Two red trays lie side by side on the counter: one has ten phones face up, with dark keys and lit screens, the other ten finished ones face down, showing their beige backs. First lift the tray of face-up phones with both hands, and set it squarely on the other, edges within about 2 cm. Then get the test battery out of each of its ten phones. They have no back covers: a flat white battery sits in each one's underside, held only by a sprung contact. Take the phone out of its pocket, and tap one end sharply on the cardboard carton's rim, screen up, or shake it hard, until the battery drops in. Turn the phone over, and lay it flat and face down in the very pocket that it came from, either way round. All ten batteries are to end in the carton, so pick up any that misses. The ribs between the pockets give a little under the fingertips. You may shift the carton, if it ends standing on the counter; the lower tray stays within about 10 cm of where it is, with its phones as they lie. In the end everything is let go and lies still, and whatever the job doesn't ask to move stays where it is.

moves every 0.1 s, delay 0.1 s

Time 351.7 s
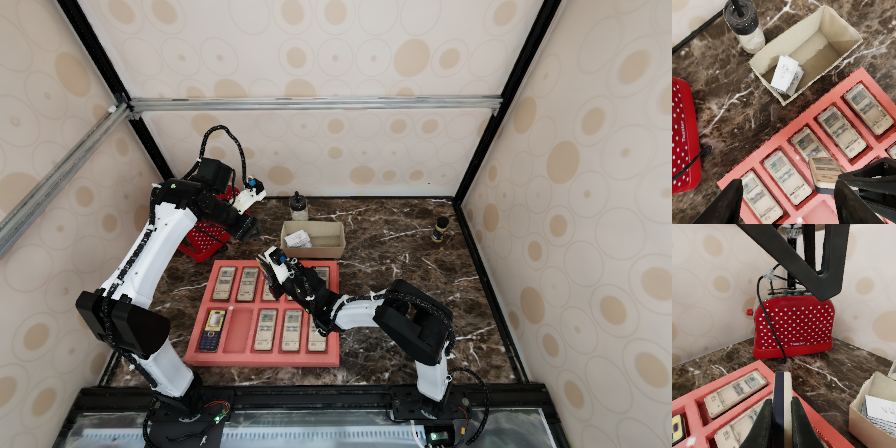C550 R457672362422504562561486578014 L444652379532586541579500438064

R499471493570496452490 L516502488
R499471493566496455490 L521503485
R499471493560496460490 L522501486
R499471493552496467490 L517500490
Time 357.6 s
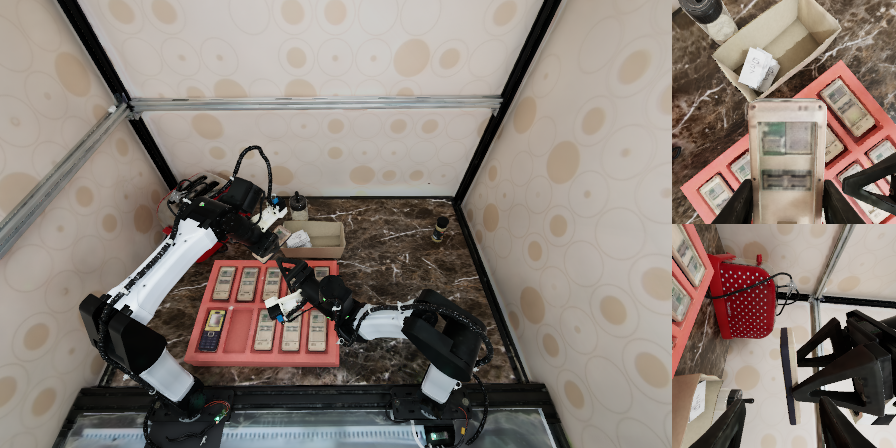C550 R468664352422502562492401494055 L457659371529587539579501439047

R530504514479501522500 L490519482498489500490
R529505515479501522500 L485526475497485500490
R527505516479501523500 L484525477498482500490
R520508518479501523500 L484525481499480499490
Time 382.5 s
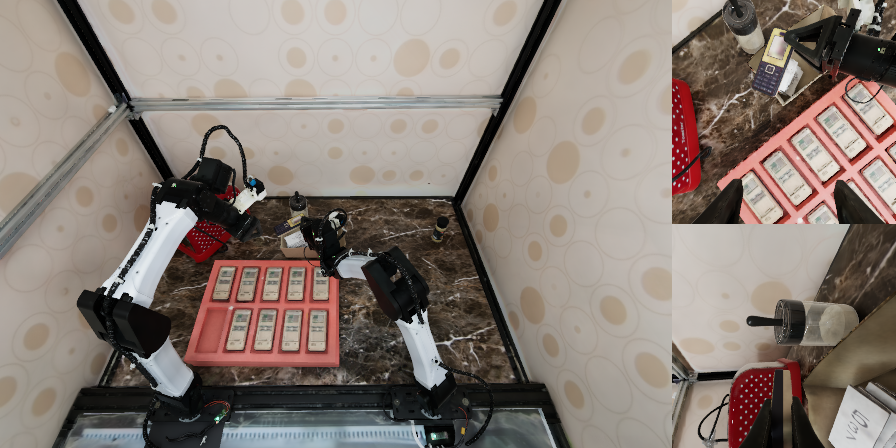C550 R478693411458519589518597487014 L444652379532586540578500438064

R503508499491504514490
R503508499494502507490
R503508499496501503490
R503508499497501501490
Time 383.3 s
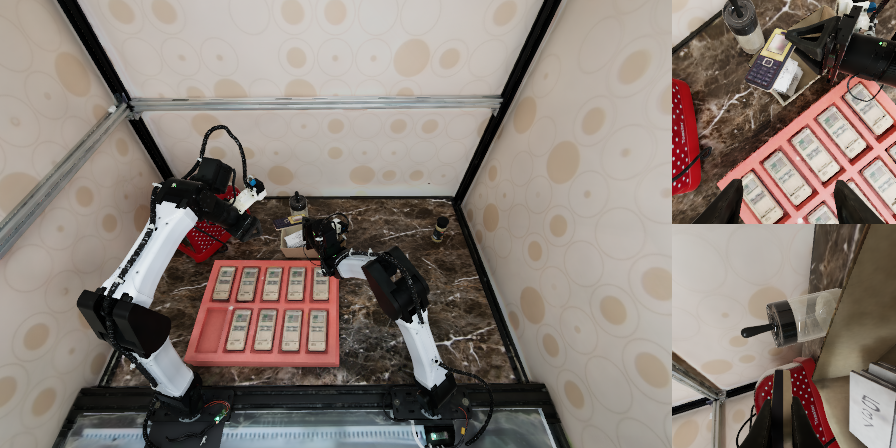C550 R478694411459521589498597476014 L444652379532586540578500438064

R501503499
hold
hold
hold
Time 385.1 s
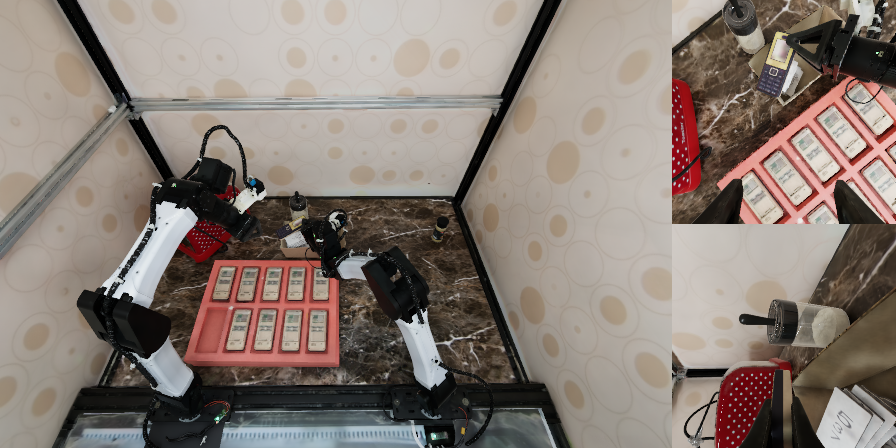C550 R480694411457520588537593497014 L444652379532586540578500438064

R501502501494503509490
R505509501476511538490
R504507501468515556490
R502502501486508525490
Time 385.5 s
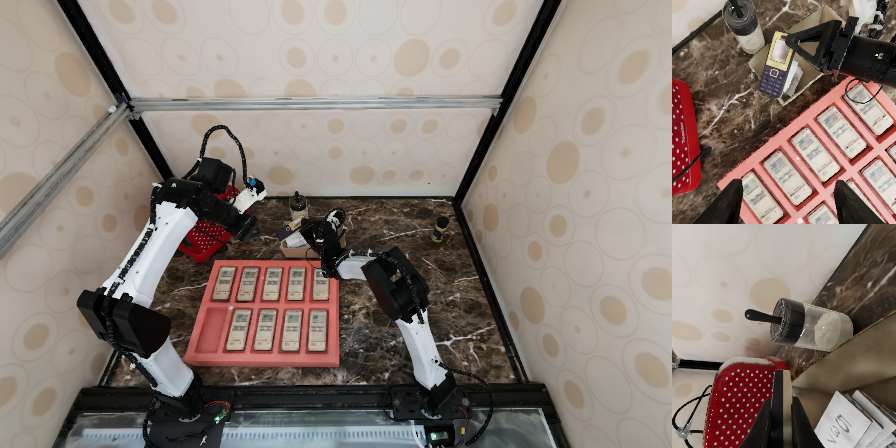C550 R480694411457520588532594494014 L444652379532586540578500438064

R500500500505498488490
R500499500521490457490
R499498500530485441490
R499498500514493474490
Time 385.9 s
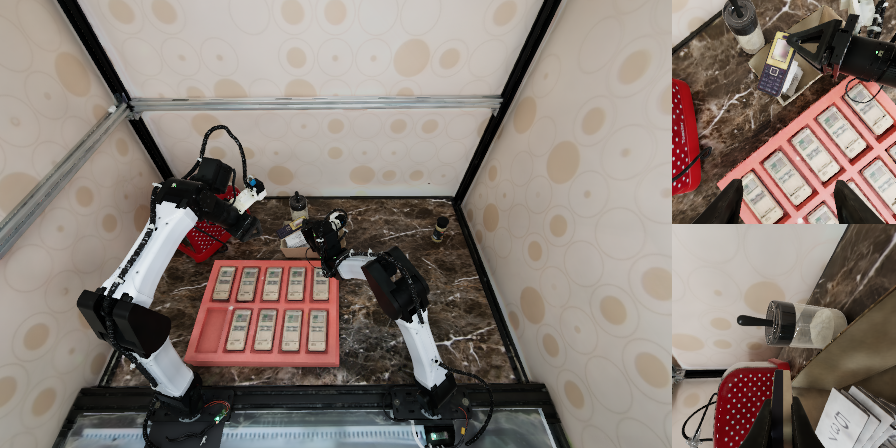C550 R480694411458520588537593497014 L444652379532586540578500438064

R500502500494503509490
R504509501476511538490
R504508501468515556490
R502503501476512546490
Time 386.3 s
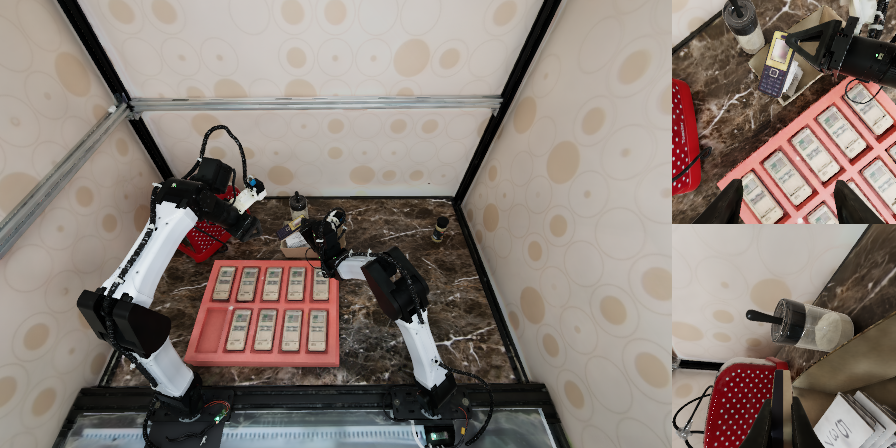C550 R479694411457519588532595495014 L444652379532586540578500438064

R501501501484508530490
R500501500492505515490
R500501500495503508490
R500500500497502505490
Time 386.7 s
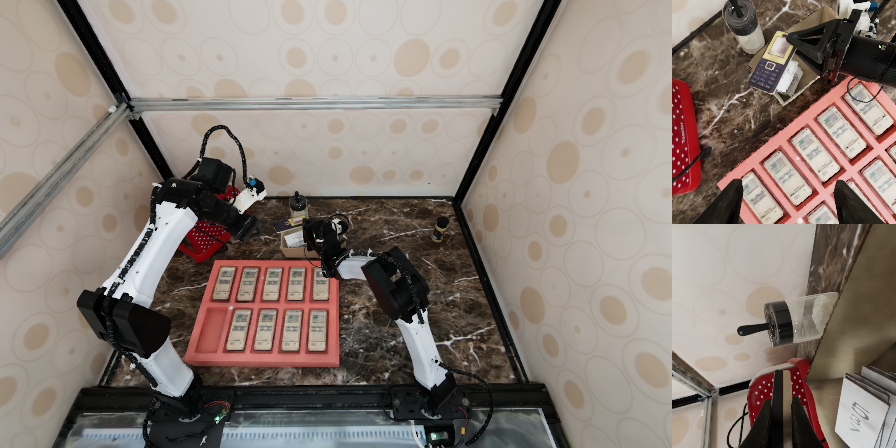C550 R479695410459521589503597478014 L444652379532586540578500438064

R500500500498501503490
hold
hold
hold
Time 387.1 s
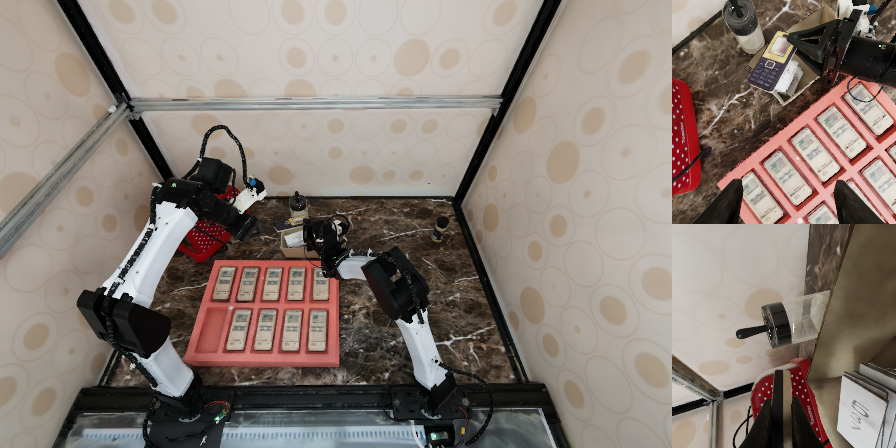C550 R479695410460522589499597475014 L444652379532586540578500438064

R495488491504498497490
R490478480507496495490
R488468472510494492490
R488461476510494495490
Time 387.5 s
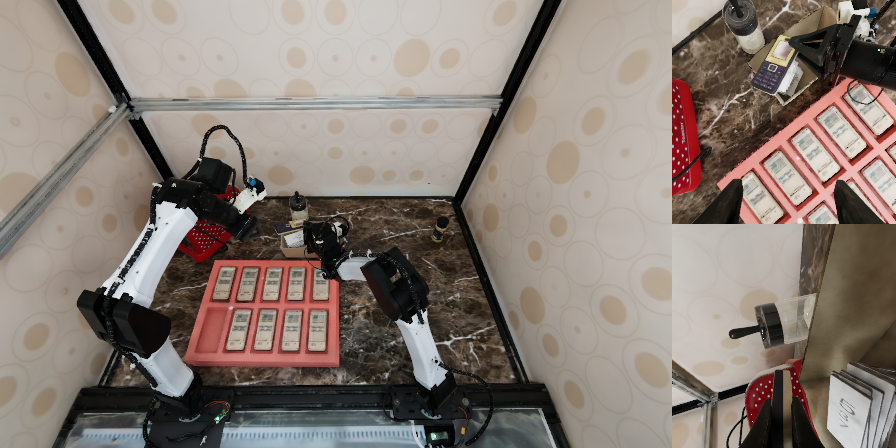C550 R479698408460525588503597474014 L444652379532586540578500438064

R486445476514494496490
R488442475515495496490
R488445470515495494490
R489454476512495496490
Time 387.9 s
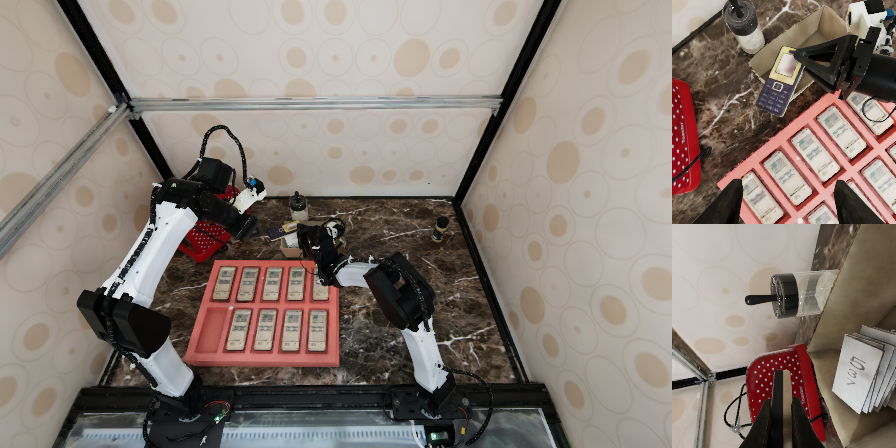C550 R475689400456521587510598482014 L444652379532586540578500438064

R488457473513495495490
R489460470513495494490
R489464467517493491490
R486462466521490489490
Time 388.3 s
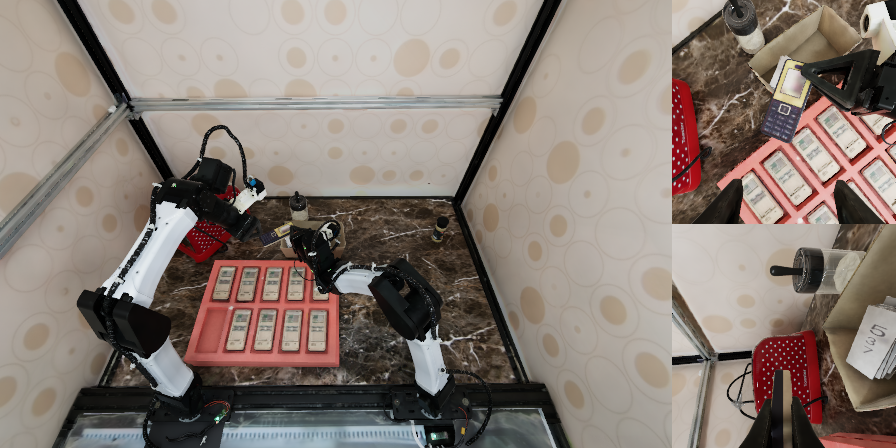C550 R471683392452517586517598490014 L444652379532586540578500438064

R487463468524488488490
R488464469526488487490
R485464465527487488490
R482463461527485488490
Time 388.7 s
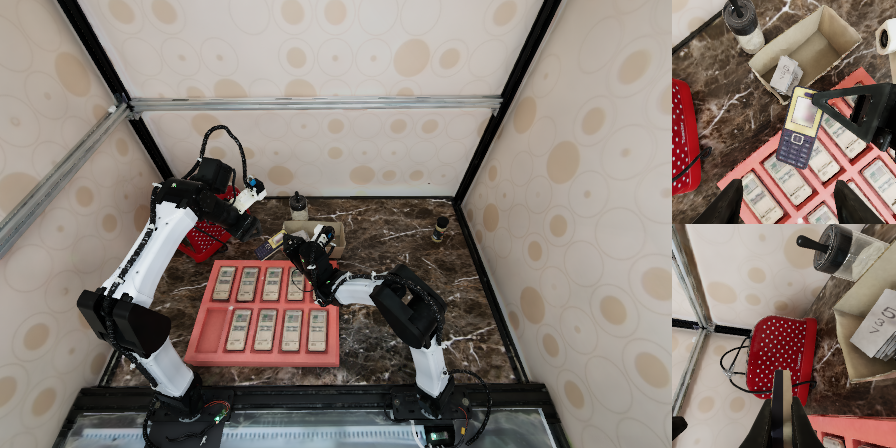C550 R468681384446512583532594508014 L444652379532586540578500438064

R480462458528484488490
R480461457528484488490
R481461458528485489490
R481463457527485489490
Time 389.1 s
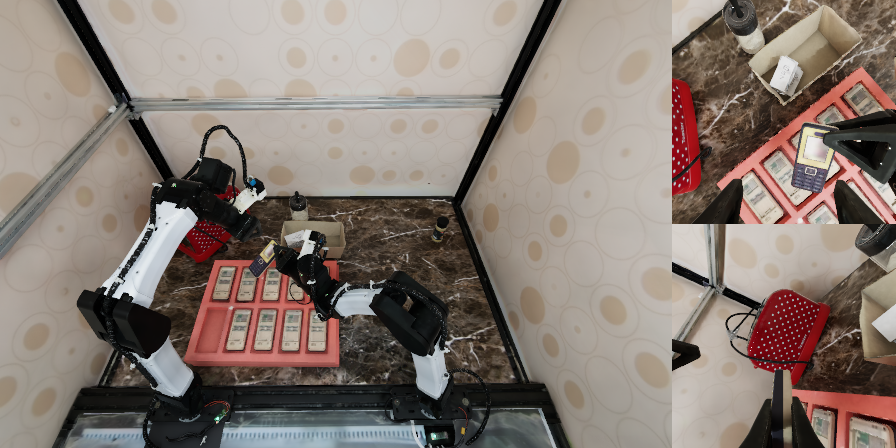C550 R463678373435506576544585531014 L444652379532586540578500438064

R482465457527485489490
R483467457527485488490
R488469469539488477490
R494471481551492466490
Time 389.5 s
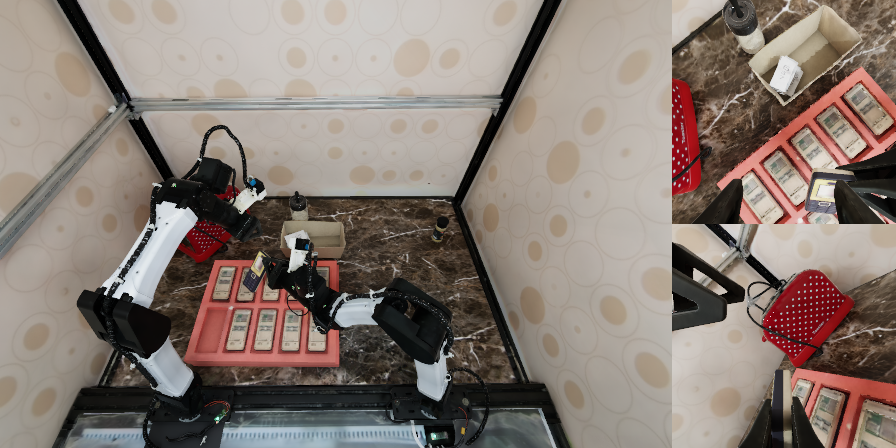C550 R458675363426502567550568554014 L444652379532586540578500438064

R499473490561495458490
R500475493567496453490
R500475493569496451490
R500475493570496450490
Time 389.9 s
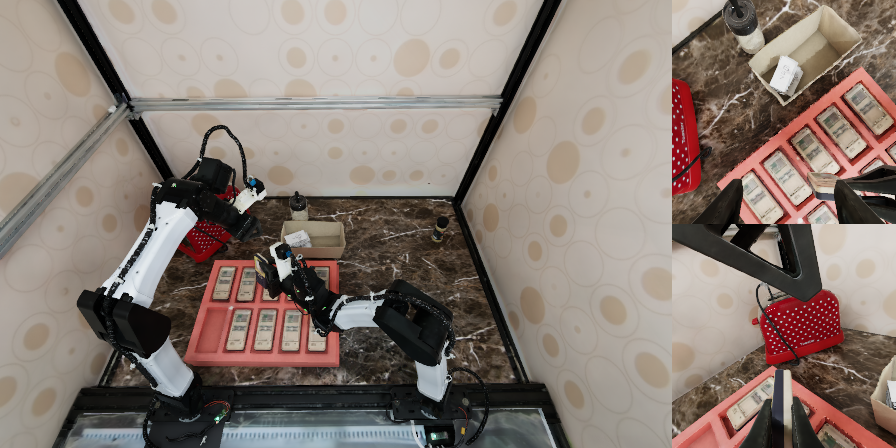C550 R456671361422502563563509578014 L444652379532586540578500438064

R501475493571496450490 L508501493
R500475493571496450490 L516503487
R500475493553496465490 L514503488
R501475493550496468490 L516500484
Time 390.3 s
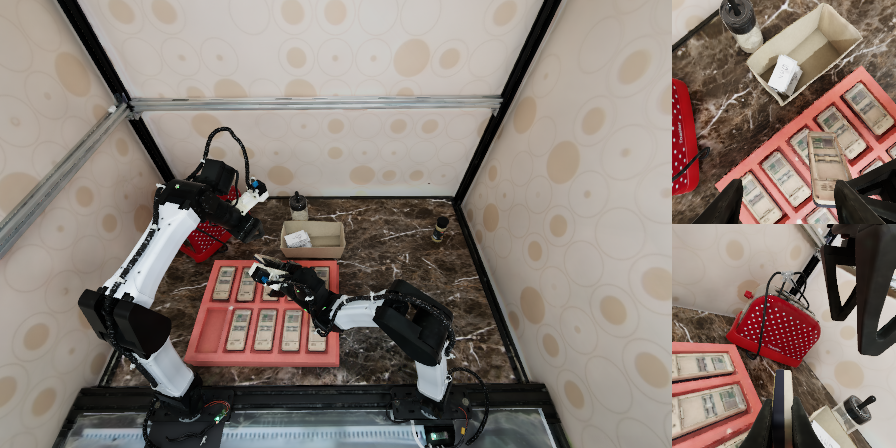C550 R455669360421505561543435562014 L447654379532586539578500437064

R501475493547496470490 L513495485
R501475493546497471490 L513494484502498499500
R501476493534497481490 L510494487
R501475493530497484490 L508495489
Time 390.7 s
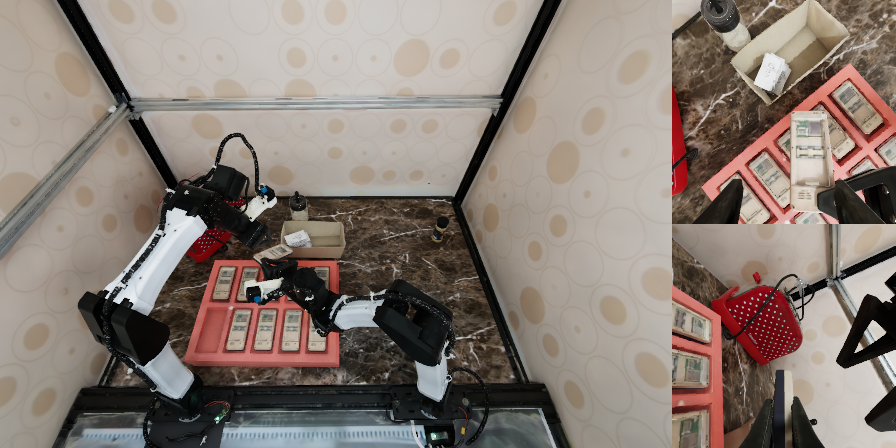C550 R454668358421507561514406531014 L451655375532586539577500437064

R501475494527497486490 L506497490
R501475493527497487490 L507498489
R501475494526497488490 L508497489
R501476493525497488490 L507496489
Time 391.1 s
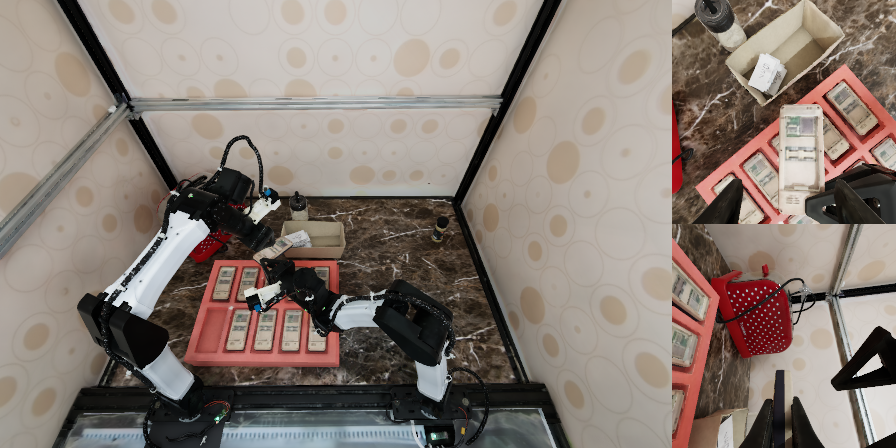C550 R453668357421509561496400509014 L454655373531587539578500437064

R501475493525497488490 L507496489
R501475493521497491490 L505496490
R501476494516497496490 L503495492
R501476494511497500490 L501495494
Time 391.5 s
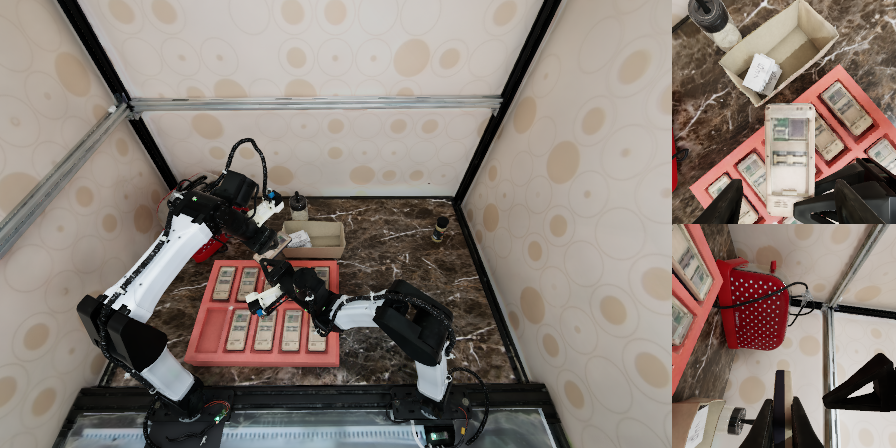C550 R452668357422509562482402492014 L456655372531586539578500437064

R501476493508497502490 L500495494
R501476493506497504490 L500495494
R501476493505497504490 L500495494
R500478494505498505490 L500496495
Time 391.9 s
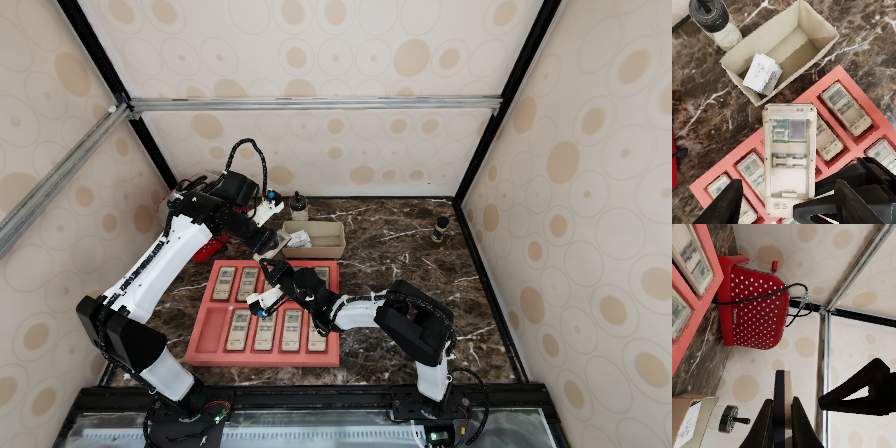C550 R452667356421509561479403487014 L456655371531586540578500438064

R500484496503498504490 L501498497
R499494498
R499502498
R499503499
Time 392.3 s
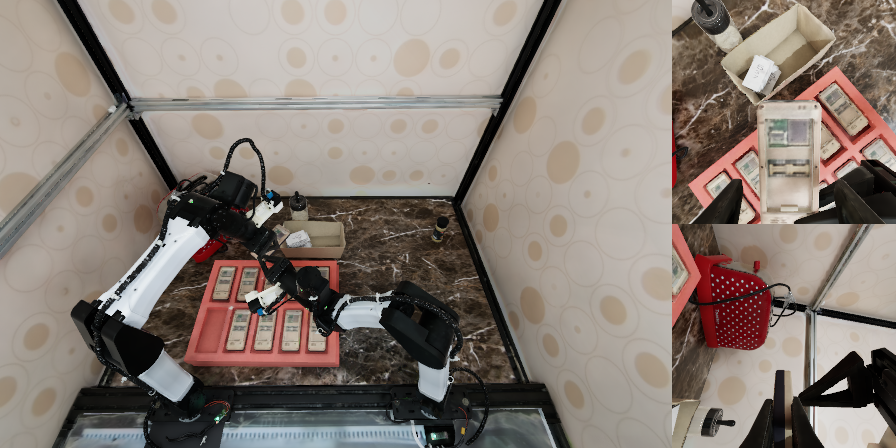C550 R453662355420503560484403483014 L456654370532586541579500438064

R500503500
R500502500
R500502500
R500502500
hold
R500502500
R500502500
hold
L501513501498499501500
L502524501497499503500
L502522501497499502500
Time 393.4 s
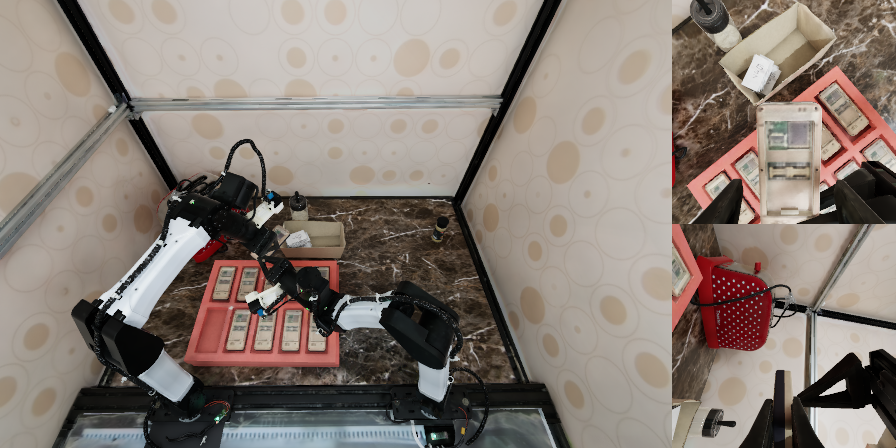C550 R453662355420503560484403483014 L456656370531586540579500438064

L502511502
L501502504
L501501503
L500502502
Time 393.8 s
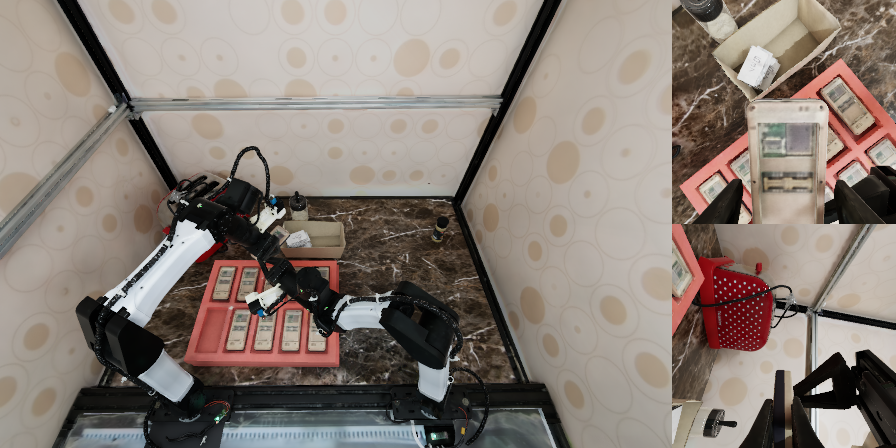C550 R453663355420503560483403483014 L457659370530587539579500439064

L500502501
L500502501499500501474
L500502501499500501474
L500502501499500500486
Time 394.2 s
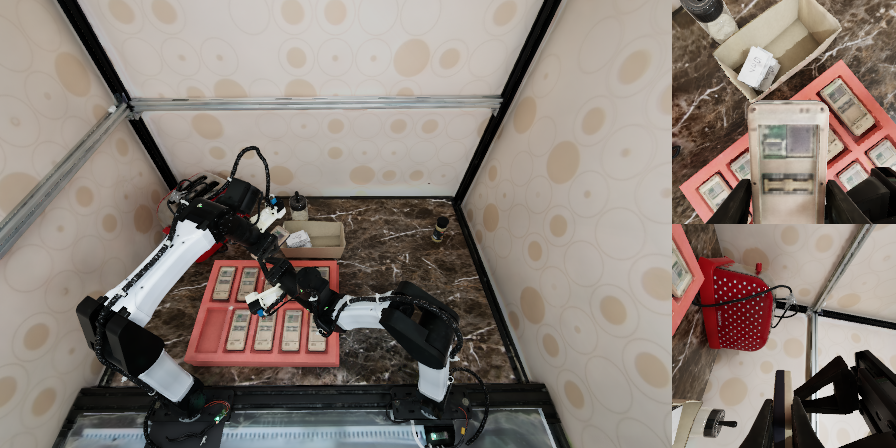C550 R453663355420503560484403483014 L457660370530587539579500439050

L500500501500500500490
L500500501500500500490
L500500501500500500490
R499499501501500500515
R499499501501500500515
R499499501501500500513
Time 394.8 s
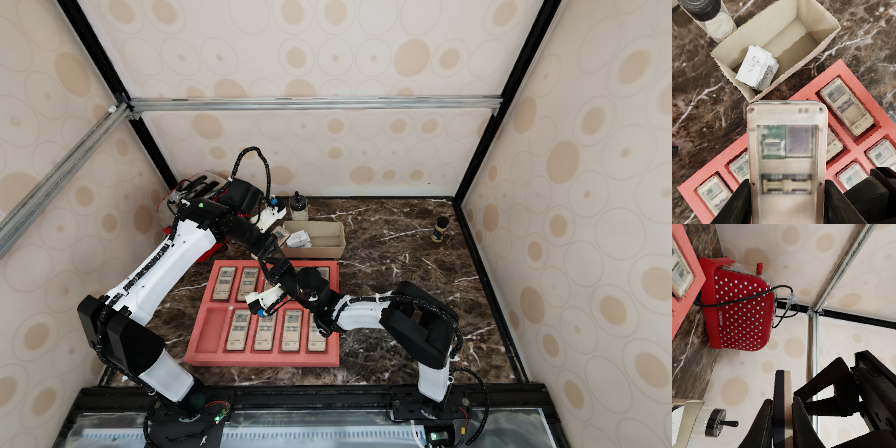C550 R453663355420504560483403484021 L457660371530587538579500439048

L499497499
R500498501 L499496498
R499498501 L499496498
R510498492501500500528 L500496498
